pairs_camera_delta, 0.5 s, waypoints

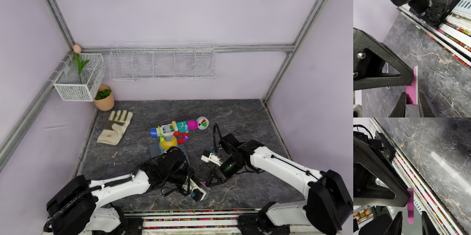R 136 274 723, -67 69 28, 53 17 83, 28. L 98 267 729, 83 34 45, -43 89 13, 15. Camera 878, 0 -63 -77

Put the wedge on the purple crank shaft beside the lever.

R: position x=-3 y=+3 z=+1 rotation rx=-0.1 ry=-1.4 rz=+0.6 grip=-4 | L: grip=-15
